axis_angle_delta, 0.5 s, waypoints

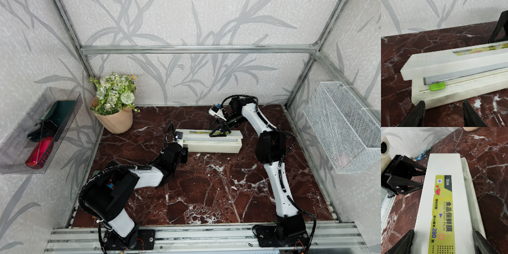R 449 -51 116, -23 86 -46, 86 -4 -50, 73. L 379 98 100, 87 -25 -43, -28 -96 1, 45. Camera -142 66 880, 63 -1 -77, -2 -100 0

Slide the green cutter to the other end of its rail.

right position: 0.0 0.0 0.0; gripper: 7.0
left position: 3.1 -0.3 0.0; rotation: -0.12 -0.98 -0.15 2.1; gripper: 4.4
